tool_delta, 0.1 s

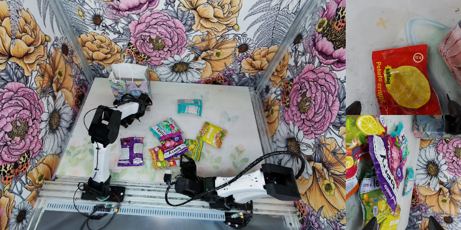R 74 862 322, -27 35 90, -11 -94 33, 54. L -262 939 613, -61 74 28, 43 0 90, 93. Camera 980, 2 83 56, 100 -3 0

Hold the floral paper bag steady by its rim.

R500500500500500500499 L502501516501500501500
